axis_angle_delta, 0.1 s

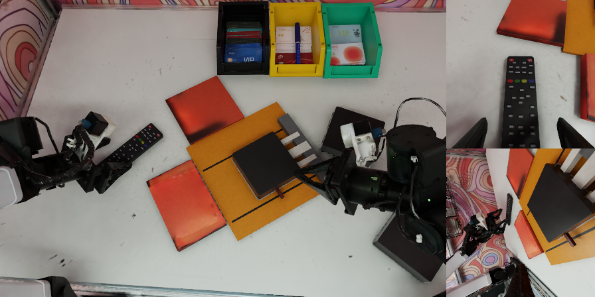R 231 -97 131, 37 80 -48, -22 -43 -88, 0. L 307 270 40, 53 -55 -65, -71 -70 1, 73. Camera 18 3 696, 42 6 -91, 2 -100 -5

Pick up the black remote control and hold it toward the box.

right position: 0.0 0.0 0.0; rotation: -0.63 -0.78 -0.02 0.1
left position: 0.1 0.1 -0.4; rotation: 0.91 -0.33 0.26 0.2; gripper: 7.4
